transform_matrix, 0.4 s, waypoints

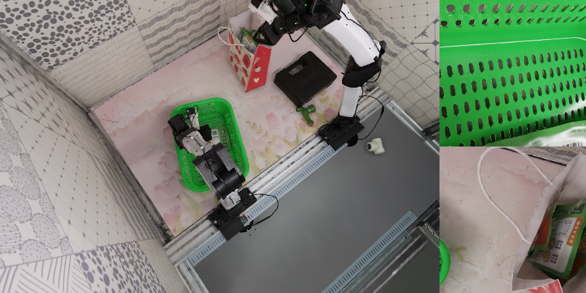R 399 -88 361, 60 22 -77, 31 -95 -3, 30. L 337 214 32, 25 -51 -82, -48 -80 35, 60. Camera -15 389 1033, 24 -19 -95, -59 -81 1
right matrix: 0.737 0.309 0.601 0.399 0.218 -0.951 0.222 -0.088 0.640 -0.033 -0.768 0.361; gripper: 0.030
left matrix: 0.840 -0.481 0.250 0.337 -0.306 -0.802 -0.513 0.214 0.447 0.354 -0.821 0.032; gripper: 0.060

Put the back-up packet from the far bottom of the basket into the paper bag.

right matrix: 0.737 0.309 0.602 0.399 0.218 -0.951 0.222 -0.088 0.640 -0.032 -0.767 0.361
left matrix: 0.868 -0.454 0.202 0.326 -0.242 -0.740 -0.627 0.187 0.434 0.495 -0.752 0.099
